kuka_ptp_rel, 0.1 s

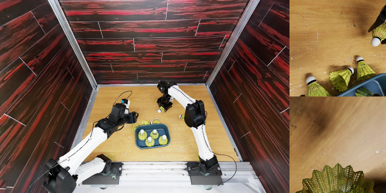R joints 25 137 126 -80 -7 75, 405 -83 86, -7 11 -99, -76 -65 -2, 54. L joints -29 60 46 -25 2 -25, 284 138 201, 64 -41 -65, -22 -91 35, 64. Camera -118 45 884, 63 2 -77, 0 -100 -2

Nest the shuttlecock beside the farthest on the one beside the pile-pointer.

R: PTP_REL {A1 -1.47, A2 -1.15, A3 -2.70, A4 2.19, A5 -8.28, A6 -1.01}
R: GRIP(49.3)
L: PTP_REL {A1 -3.81, A2 3.09, A3 0.38, A4 4.60, A5 -2.57, A6 -4.73}
L: GRIP(63.6)
